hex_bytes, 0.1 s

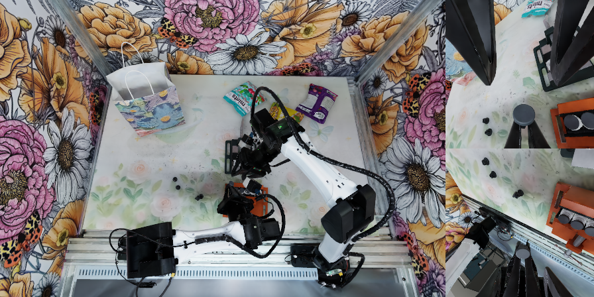R 63 737 185, -59 72 -37, 80 59 -12, 42. L 32 774 148, -20 47 86, 82 56 -12, 8. Camera 912, 1 94 35, 100 -1 0

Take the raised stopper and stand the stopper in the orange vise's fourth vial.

7FE8018147F57F48028BC800800800800800800F0E
